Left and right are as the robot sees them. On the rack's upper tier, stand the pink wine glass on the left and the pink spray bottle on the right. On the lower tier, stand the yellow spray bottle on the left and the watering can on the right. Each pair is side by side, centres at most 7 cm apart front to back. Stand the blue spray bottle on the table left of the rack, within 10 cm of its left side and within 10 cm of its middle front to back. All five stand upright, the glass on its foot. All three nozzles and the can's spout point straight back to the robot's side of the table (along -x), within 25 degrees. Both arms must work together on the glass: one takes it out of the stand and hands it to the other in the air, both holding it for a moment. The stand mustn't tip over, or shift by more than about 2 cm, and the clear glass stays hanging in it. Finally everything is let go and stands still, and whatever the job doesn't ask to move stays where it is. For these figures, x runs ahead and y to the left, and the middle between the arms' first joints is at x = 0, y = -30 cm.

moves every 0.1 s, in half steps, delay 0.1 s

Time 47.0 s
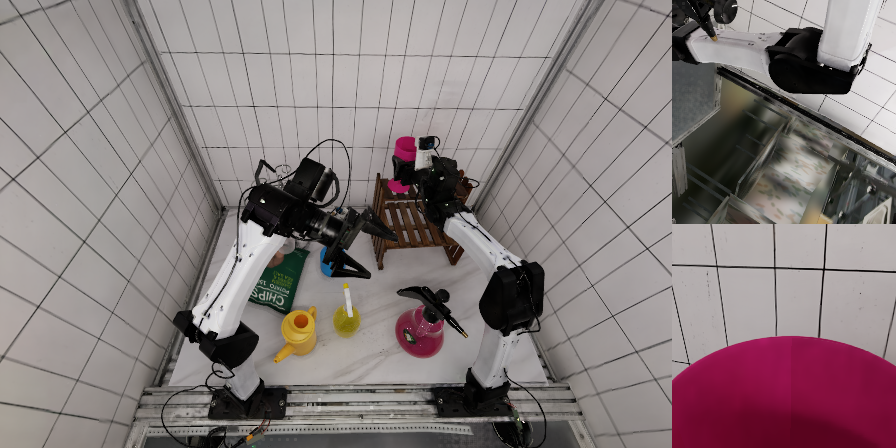C549 R559624435472499596596501528077 L527609328589535471542414527093

R497516502495498499490
R497514502495498499490
R497516502495498499490
R497514502495498499490
R498514501
R498512501
R499512503
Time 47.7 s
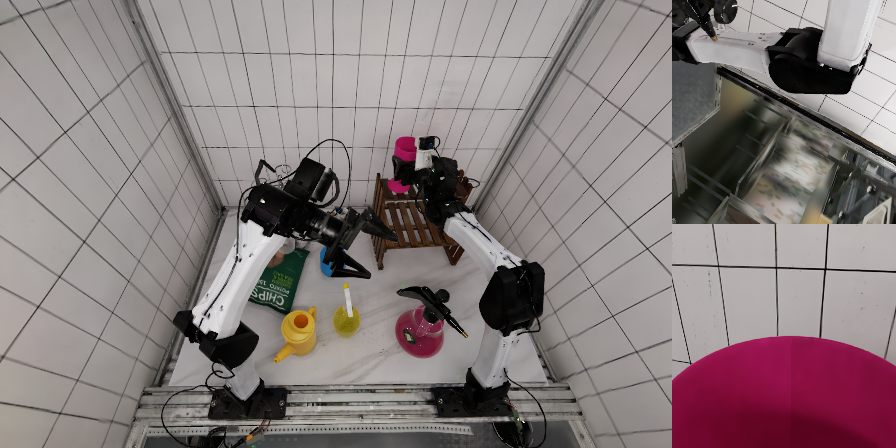C549 R559624435472499596596501528077 L527609328589535471542414527093

R499512503496500498518
R499510503496502498518
R499512503496502498516
R502476503511502503500
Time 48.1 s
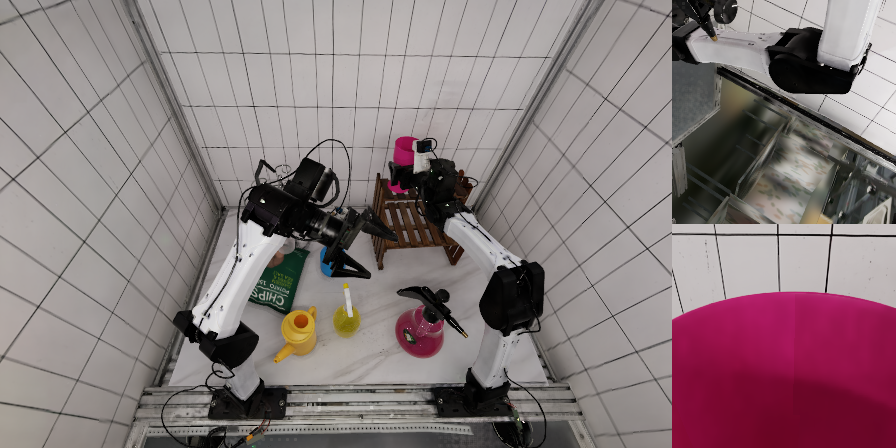C549 R559631435471508595596501529092 L527609328589535471542414527093

R505454504519502505500
R504452502519502505500
R502454503519502505500
R501458502516502504500
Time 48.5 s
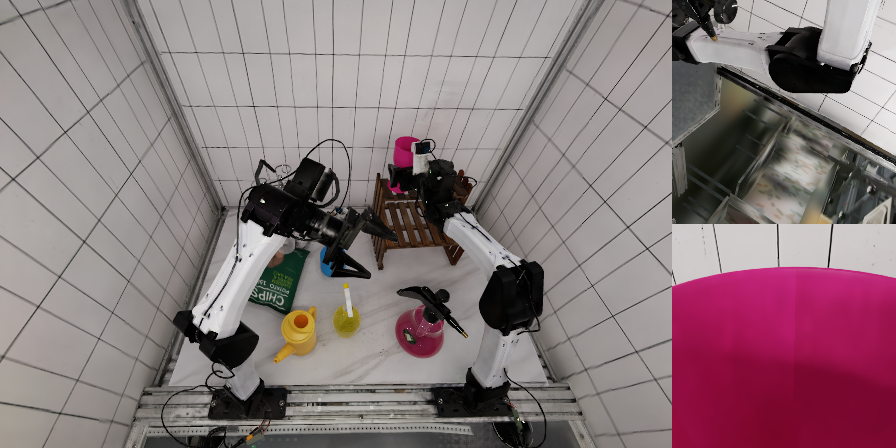C549 R559631435471508595596501529092 L527609328589535471542414527093

R503464501514502503500
R503472501510502501500
R503480501505502501500
R503486501
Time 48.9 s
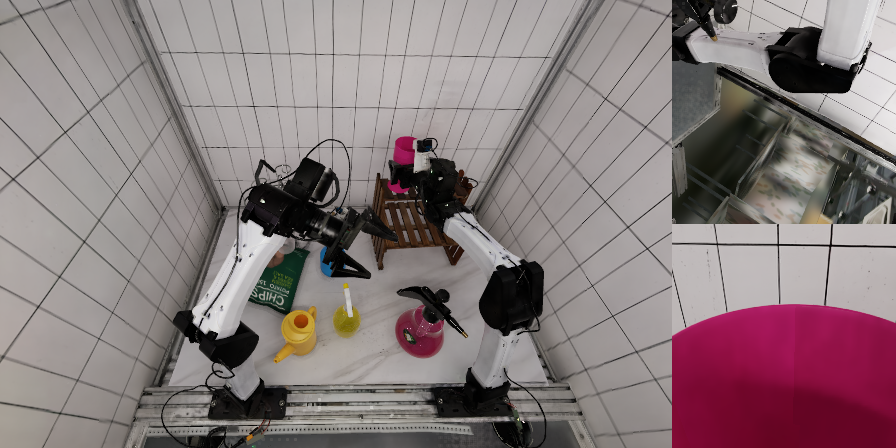C549 R559628435471503596596501529092 L527609328589535471542414527093

R503490501
R503496501
hold
hold
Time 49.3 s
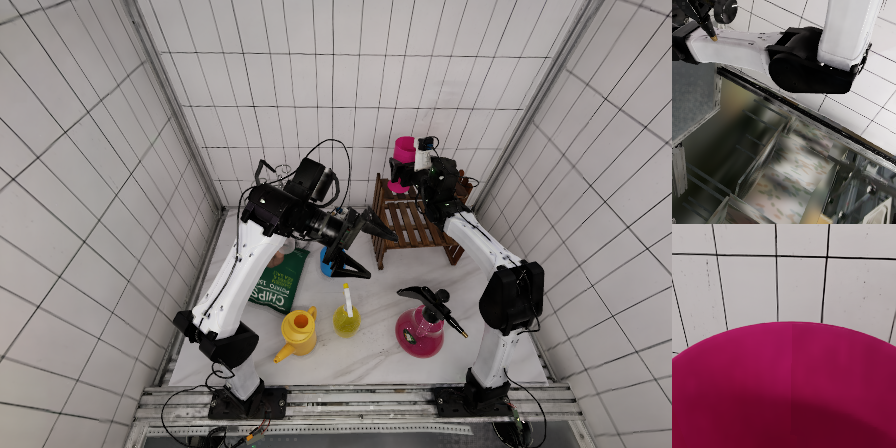C549 R559626435472501596596501528092 L527609328589535471542414527093

hold
R503498482500500500500 L509504499502498503473
R509492464503498501500 L516508500506494506473
R516494438 L536522497511486510486
R523484415 L550532493515480512500
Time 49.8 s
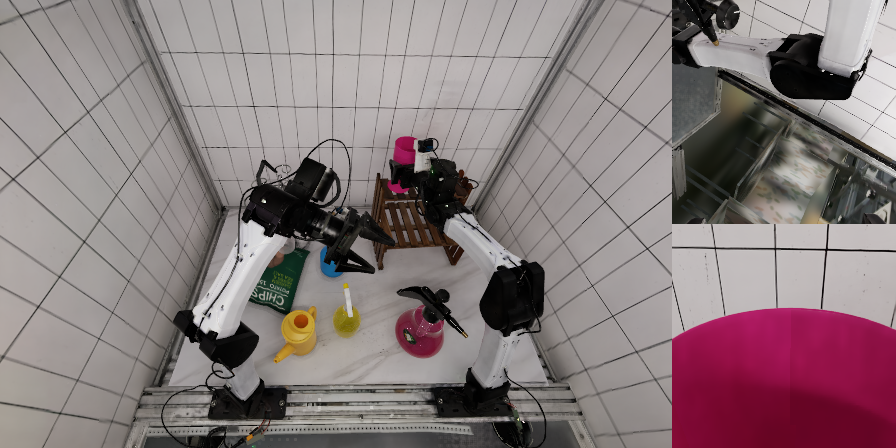C549 R560628435472502596596501528092 L527609329589536472543414528066

R524464405508500502500 L565534484522470513500
R525456407511500503500 L574530487531460509500
R540462427508504502500 L582538492534450505500
R554478446503508501500 L584542503533444501500
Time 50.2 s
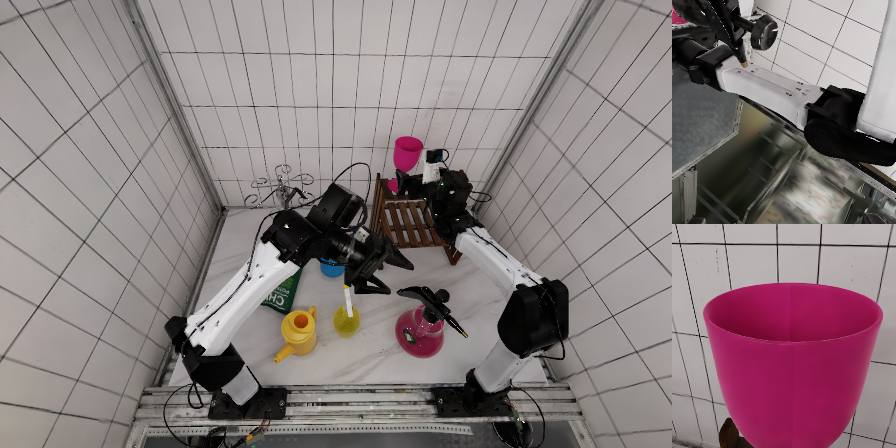C549 R563627421472502596596501528092 L539622322585549481552419527066

R576486463500514500500 L583546510533440496500
R595492468496520500500 L581542514534436491500
R598496468495520499500 L576542510534436486500
R591498468492518498500 L571538506533436482500
